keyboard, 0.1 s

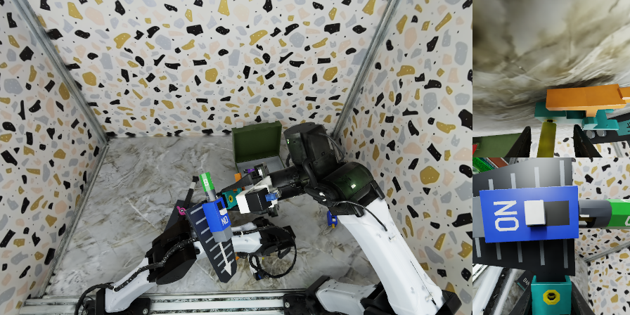R -11 435 253, -93 36 -8, -29 -60 75, 34. L 28 847 323, -25 87 42, -93 -9 -36, 39. Camera 884, 0 77 64, 100 0 0

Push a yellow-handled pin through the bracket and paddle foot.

R> x34 L> x1
